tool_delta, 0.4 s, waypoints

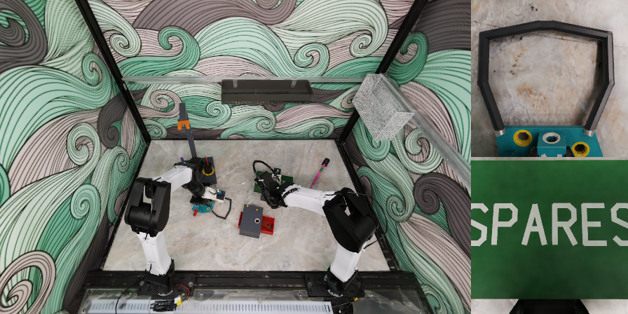R 167 836 481, 13 82 56, 97 0 -23, 34. L -123 847 440, 35 93 -7, -26 3 -96, 18. Camera 879, 0 77 64, 100 0 0

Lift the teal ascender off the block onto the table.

R496498508502500499519 L502498501500500501513
